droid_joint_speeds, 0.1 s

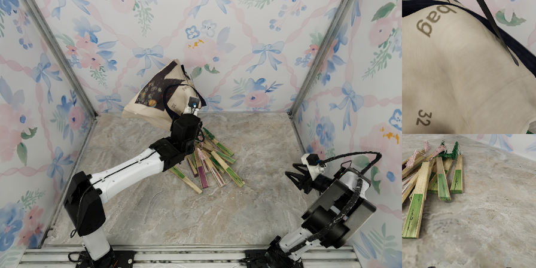R joints -51 94 60 -64 -70 -98, 285 -403 159, 70 63 -35, 67 -74 0, 48. L joints -47 104 90 0 -49 8, 440 10 324, 99 3 -17, -2 -95 -30, 7. Camera -120 -40 889, 63 0 -78, -1 -100 0

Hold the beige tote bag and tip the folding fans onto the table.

[0.00, 0.00, 0.00, 0.00, 0.00, 0.00, 0.48, 0.23, -0.26, 0.08, -0.56, 0.19, -0.80, 1.00]
